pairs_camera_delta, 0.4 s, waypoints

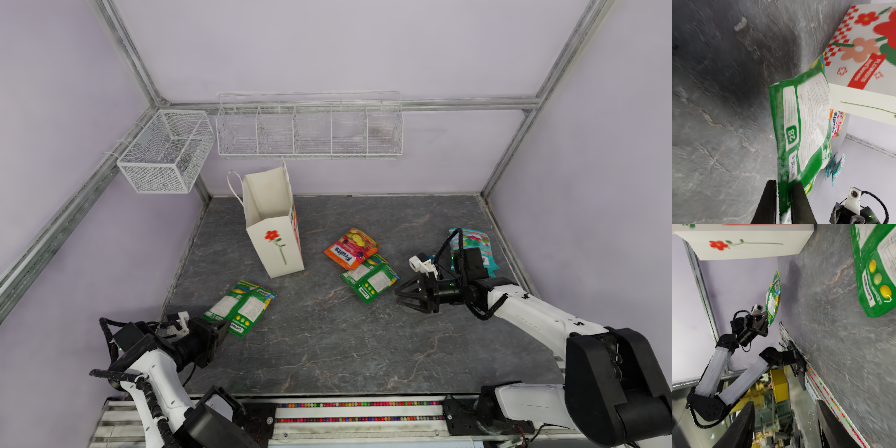R 164 183 681, -97 15 19, 24 65 72, 45. L -281 260 682, 39 -11 92, 25 -94 -22, 10. Camera 792, 0 -64 -77

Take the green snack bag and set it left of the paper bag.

R: position x=+105 y=+1 z=-13 rotation rx=-1.0 ry=+17.1 rz=+18.3 grip=+1 | L: position x=-17 y=+10 z=+39 rotation rx=+6.7 ry=-4.4 rz=-5.9 grip=-10
